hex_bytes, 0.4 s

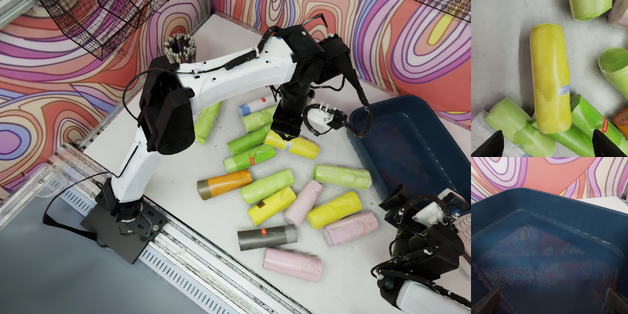R 436 608 142, 54 32 78, 81 7 -59, 92. L 139 568 328, 13 99 -2, -41 4 -91, 75. Camera 699, -1 92 39, 100 1 0

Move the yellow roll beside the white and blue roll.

80080080080080080000080A7F580A8088117F92DA
